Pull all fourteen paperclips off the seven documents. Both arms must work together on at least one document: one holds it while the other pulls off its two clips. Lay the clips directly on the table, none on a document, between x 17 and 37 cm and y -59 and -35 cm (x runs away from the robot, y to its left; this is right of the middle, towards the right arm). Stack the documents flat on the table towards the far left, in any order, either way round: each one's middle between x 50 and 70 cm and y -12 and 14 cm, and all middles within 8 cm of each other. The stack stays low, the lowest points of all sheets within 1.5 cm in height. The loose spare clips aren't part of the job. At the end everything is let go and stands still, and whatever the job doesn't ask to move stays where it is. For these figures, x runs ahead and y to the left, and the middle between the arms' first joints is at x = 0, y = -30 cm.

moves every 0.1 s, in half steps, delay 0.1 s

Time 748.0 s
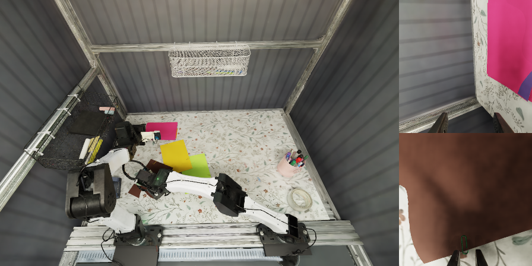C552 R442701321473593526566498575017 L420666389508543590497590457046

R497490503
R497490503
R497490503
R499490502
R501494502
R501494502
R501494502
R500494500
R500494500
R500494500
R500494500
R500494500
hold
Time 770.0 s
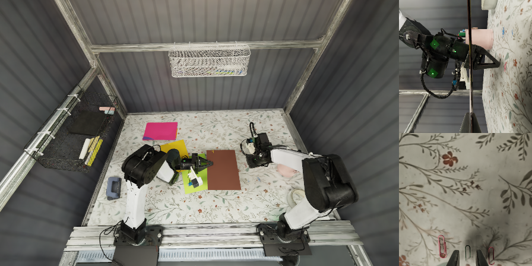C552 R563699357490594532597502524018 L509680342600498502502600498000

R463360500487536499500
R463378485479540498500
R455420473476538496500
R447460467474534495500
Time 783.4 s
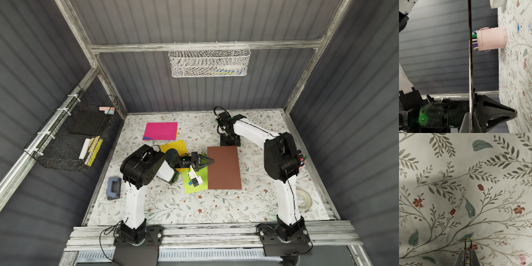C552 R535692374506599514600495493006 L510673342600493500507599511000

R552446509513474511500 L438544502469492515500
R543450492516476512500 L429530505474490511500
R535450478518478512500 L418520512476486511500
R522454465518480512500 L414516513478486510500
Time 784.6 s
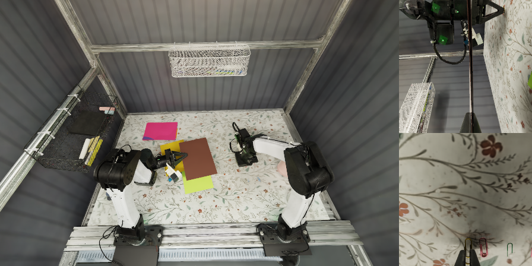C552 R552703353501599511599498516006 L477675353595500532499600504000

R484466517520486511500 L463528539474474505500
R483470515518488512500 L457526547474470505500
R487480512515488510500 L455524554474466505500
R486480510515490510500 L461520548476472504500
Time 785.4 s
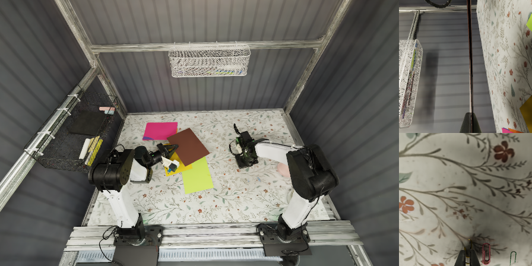C552 R552704354497598518597498523006 L463678369578505562496600497000

R488496503504496507500 L451524557476464504500
R490494503504496505500 L460524544478470504500
R490494503504496505500 L454526550476468502500
R490496503502496506500 L448530554474464503500
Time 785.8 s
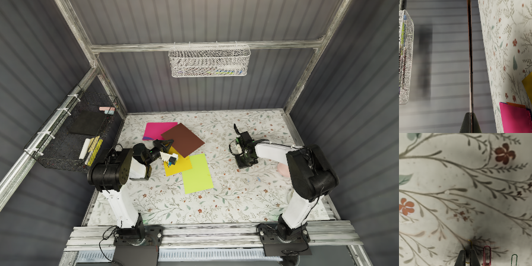C552 R552704354497598519597499524006 L457678377566508575495600494000

R490494503504498505500 L457528547476470502500
R490494503504498505500 L452534551473466501500
R490496503502498506500 L448542554471464502500
R490494503502498506500 L456542543471470500500
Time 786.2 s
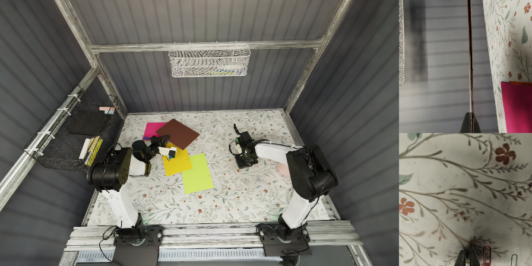C552 R552704354497598519597499524006 L450676385552509585494600493000

R490494503504498505500 L451550547469466500500
R490494503504498505500 L445556550467462501500
R490494503502498506500 L458556543469470500500
R490494503504498505500 L453554546471466500500
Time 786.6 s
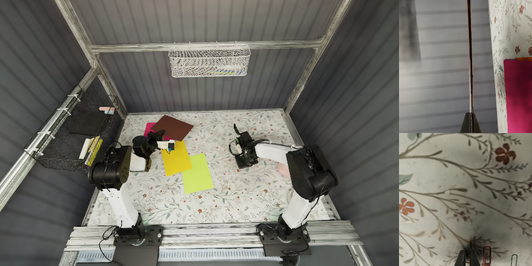C552 R552704354497598519597499524006 L442676394536511593495599490000

R490494503502498506500 L449556549469462500500
R490494503504498505500 L459554540471470500500
R490494503504498505500 L458560536471470500500
R490494503504498505500 L460568528471472500500
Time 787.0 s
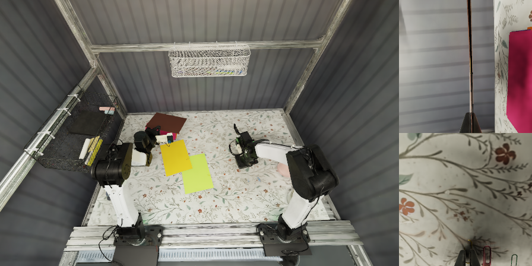C552 R552704354497598519597499524006 L434677403518514597497599487000

R490494503504498505500 L470568521471478500500
R490494503502498506500 L477570513472482497500
R490494503504498505500 L481568505472486497500
R490496503502498506500 L483568505474490497500
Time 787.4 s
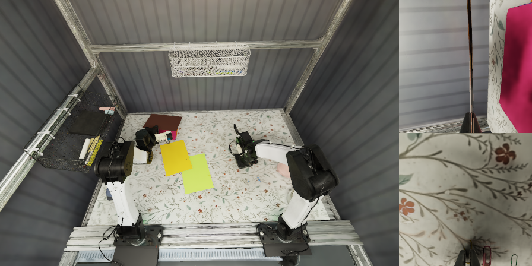C552 R552704354497598519597499524006 L429682406506517598498598483000

R490494503502498506500 L488566503474492497500
R490494503504498505500 L490560501477496498500
R490494503504498505500 L492556500479496498500
R490494503504498505500 L492552500479496498500
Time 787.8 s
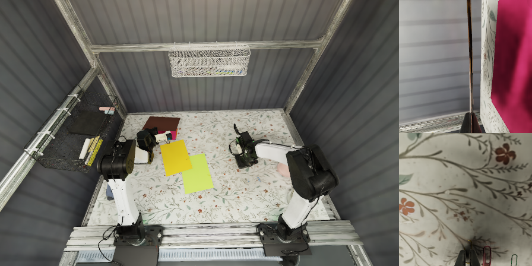C552 R552704354497598519597499524006 L426686407501520598499598480000

R490494503502498506500 L494550500481498497500
R490496503502498506500 L494546500481498497500
R490494503504498505500 L496544499481498497500
R490494503504498505500 L500538500482500497500
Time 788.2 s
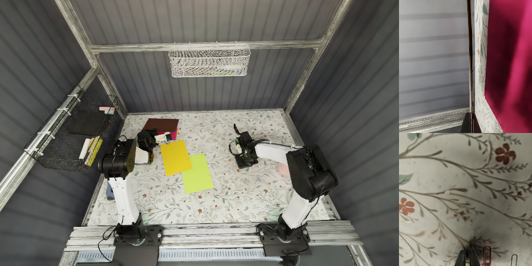C552 R552704354497598519597499524006 L424689407499522597500597478000

R490494503502498506500 L504534499482502497500
R490494503504498505500 L506534498483502498500
R490496503502498506500 L506534498483502498500
R490494503502498506500 L506532498483502498500
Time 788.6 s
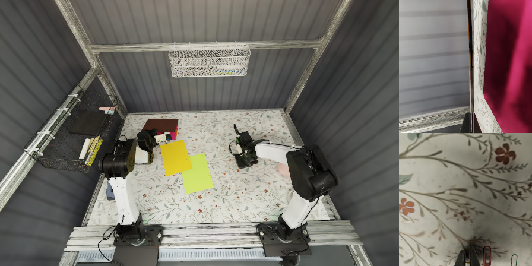C552 R552704354497598519597499524006 L424690408498523597500597477000

R490494503504498505500 L505534496483504498500
R490494503504498505500 L506534492483504498500
R490494503502498506500 L504532493485502498500
R490494503504498505500 L504524493489502499500
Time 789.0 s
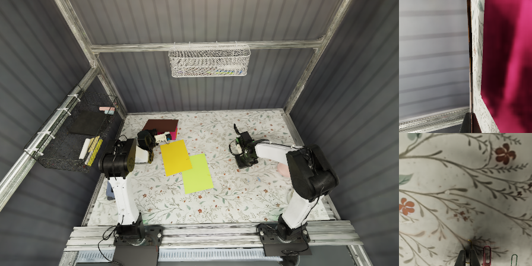C552 R552704354497598519597499524006 L424691408498526597500597474000

R490494503504498505500 L503516495493502498500
R490494503504498505500 L503508497
R490494503504498505500 L504502499
R490494503502498506500
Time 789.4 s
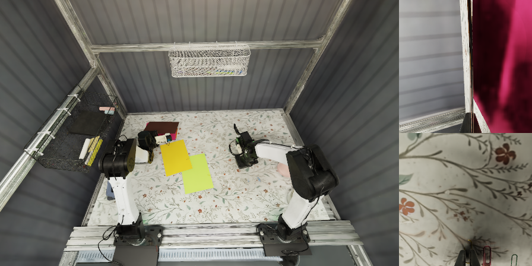C552 R552704354497598519597499524006 L424694407498530595501595470000

R490496503502498506500
R490494503504498505500
R490494503504498505500
R490494503504498505514 L500498500502500501524
R490494503504498505511 L500498500502500501524
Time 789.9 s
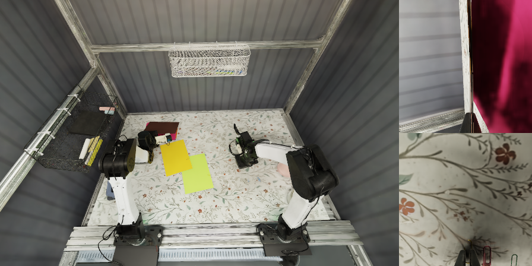C552 R552704354497598519597498524008 L424694407499530595501595470004

R490494501502498508507 L500498500502500501517
R485496500502496508500
R485496500502496508500
R485496500502496508500
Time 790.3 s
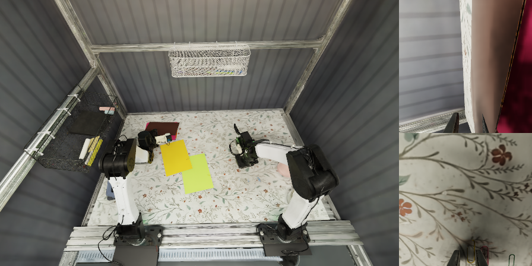C552 R552704354498598519597498524017 L424694407499530596501596470024

R485496500502496508500 L498506494488500501500
R485496500502496508500 L501516487475500501500
R485470500502496508500 L501524481463500500500
R487446499502496508500 L500514479459500501500
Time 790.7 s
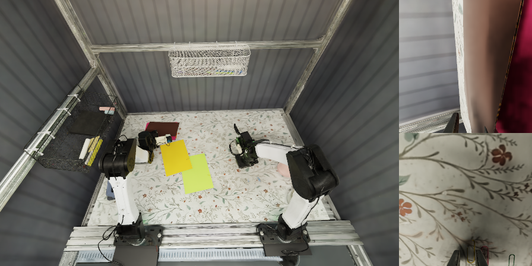C552 R552704354498598519597498524017 L424698406499536593502593464024

R485426500502496508500 L498494471465500501500
R486406504504498507500 L500486463471500502500
R484408517511498509500 L501488450478500502500
R483422521513498511500 L501492442482500501500
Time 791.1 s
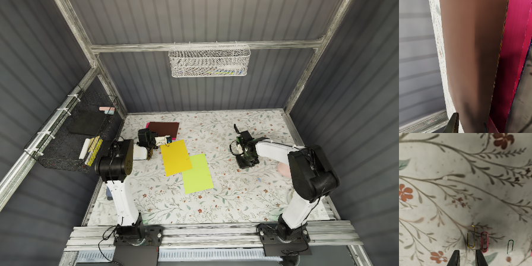C552 R552701352498599514597498524017 L424699402499550587502587450024

R484440517513498509500 L512476439479494498500
R485450514510498508500 L524452444475490492500
R485450521513498509500 L538432450472480487495
R484450523515498508500 L553428450466476482495
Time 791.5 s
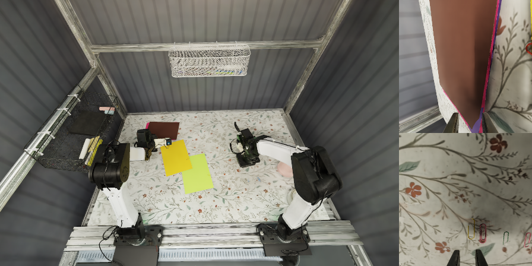C552 R552699351498599514597499524017 L426696395498558581505581442023

R484454523515498508500 L560456446459470478500
R488466516512498507500 L559486434452466478500
R493486506505498503500 L557514422448462477500
L558520416448460477500
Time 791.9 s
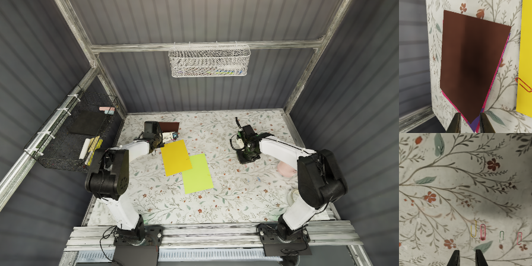C552 R551692354494598520597501524017 L438688391497570572519571432020

R498504499 L559512420451460478500
R498504499 L558508424452460478500
R498504501 L558512424451460478500
L557522420449460479500
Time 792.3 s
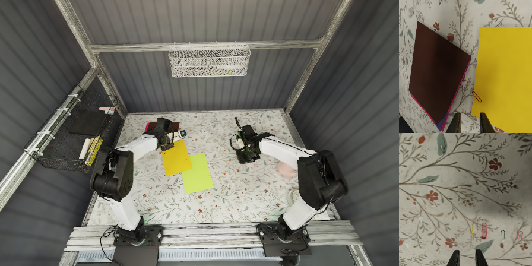C552 R550692354494598520597501525017 L451688383498583556538553424020

R500504500 L558530416445460480500
L561528413445462480500
R502504499 L564520414447462479500
L562516417449464479500
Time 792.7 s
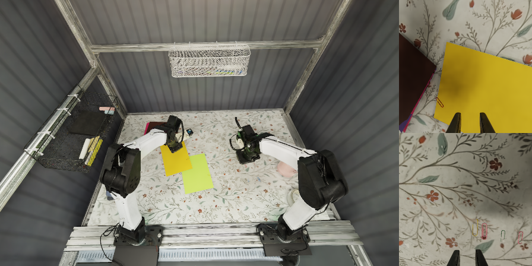C552 R550692354494598520597501525017 L462690376500593538555532423020

L543510428459472486500
L533516437464478489500
L524522444469482492500
L526524449473484493500
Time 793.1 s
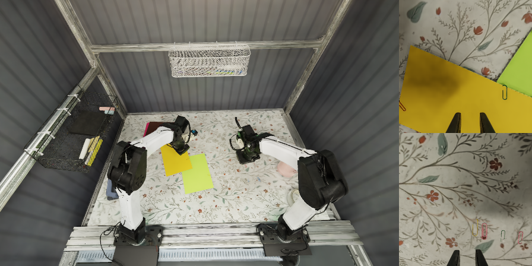C552 R550692354494598520597501525017 L470692370505597524567515427020

L517516458478488496500
L513512465483492498500
L508512469485494500500
L509514471487496499500
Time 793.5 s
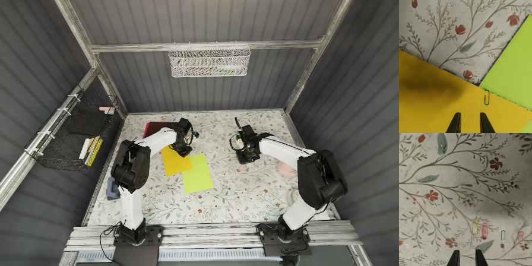C552 R550692354494598520597501525017 L474695367507598518571507430020

L509516471487498499500
L507518471488498501500
L505522472488498501500
L504524470486498502500
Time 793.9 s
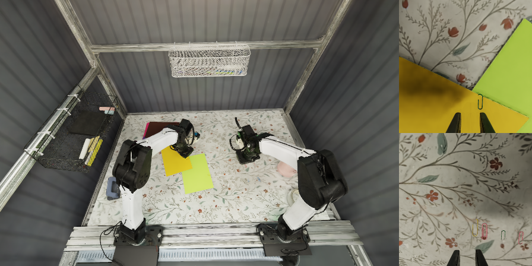C552 R550692354494598520597501525017 L476697366509598516572505431020

L500518471488500503500
L499512473488500503500
L497508474490500503500
L495506474490500503500
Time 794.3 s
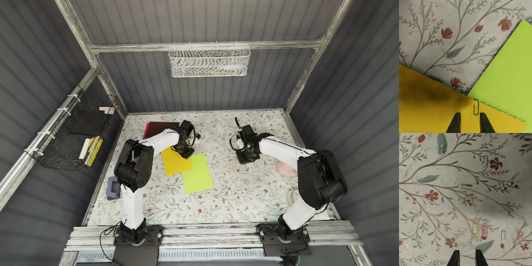C552 R550692354494598520597501525017 L477698365509598515573504432020

L493506475491500505500
L493506475491500505500
L494504477491502505500
L495504481493502504500
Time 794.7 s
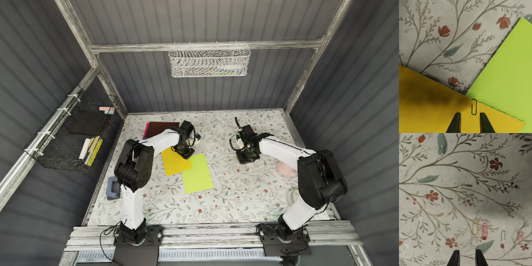C552 R550692354494598520597501525017 L477699364509599514573503432020

L494502487
L496500493
hold
hold
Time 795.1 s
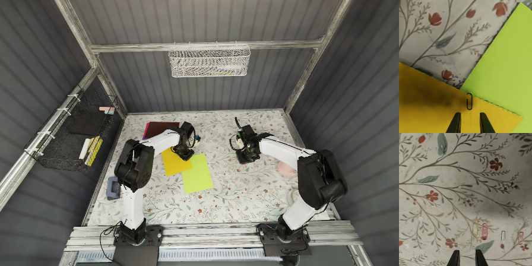C552 R550692354494598520597501525017 L476700362507599511573502432020

L501496502
L501496504
L501496504
L501496504
L501496504
L501496504
L501496504
L501498504
L501504504
L504512505
L504512505
L504510505
L503514503
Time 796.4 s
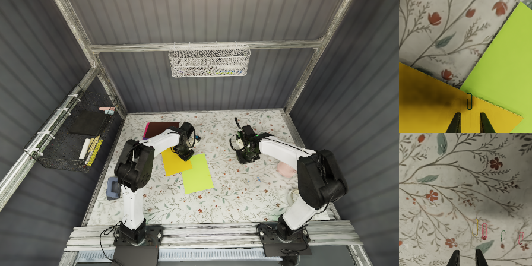C552 R550693354494598520597501525017 L476700362507599511573502432020

L501518504
L501520502
L501522502
L500526500
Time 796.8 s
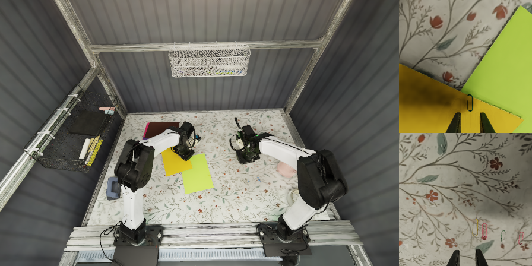C552 R550693354494598520597501525017 L476700363508599512573502432020

L499526498
L499528498
L499528498
L499530498
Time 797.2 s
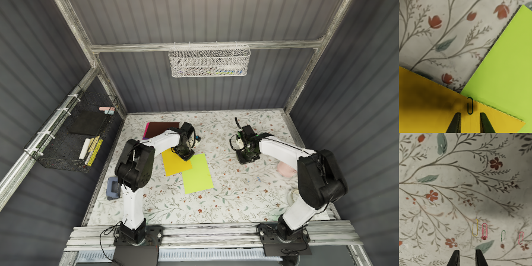C552 R550693354494598520597501525017 L476701363508599512573502432020

L499530498
L499532498
L499530498
L499528498
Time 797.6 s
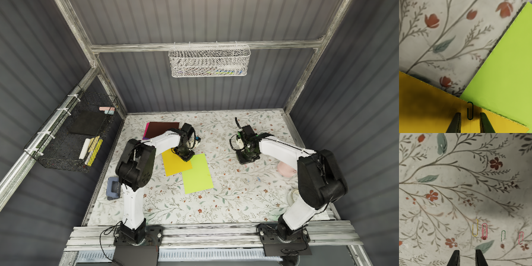C552 R550693354494598520597501525017 L476703363508599512573502431020

L499524498
L500522500
L499522498
L499522498
